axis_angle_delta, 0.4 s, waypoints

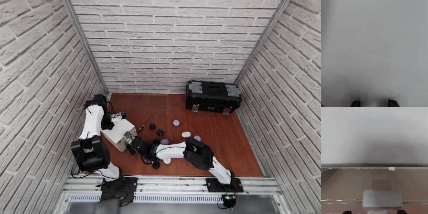R 236 278 73, 55 70 -45, 79 -61 1, 41. L 296 393 160, 10 6 -99, -92 -38 -11, 26. Camera -121 81 877, 63 -1 -78, 0 -100 2

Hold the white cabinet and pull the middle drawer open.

right position: 0.0 0.1 0.1; rotation: 0.82 0.26 0.50 0.5; gripper: 2.1
left position: -0.3 -0.6 -0.8; rotation: -0.84 0.49 -0.22 2.2
